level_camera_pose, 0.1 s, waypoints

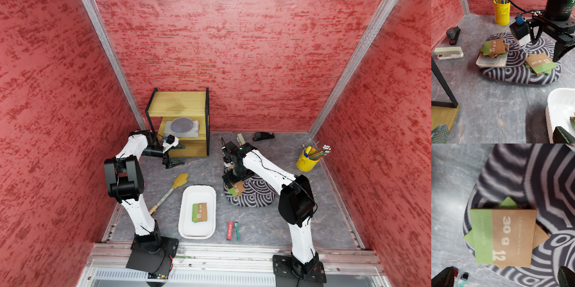R 100 771 409, -1 100 1, 86 0 51, 86. L -166 678 508, 93 36 9, 9 1 -100, 87. Camera 883, 0 76 65, 100 1 0
R525693352499600501586500551086 L458670377593536509509501400087

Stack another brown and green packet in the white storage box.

R524698352502600501587498549087 L459670377593536509509501400087
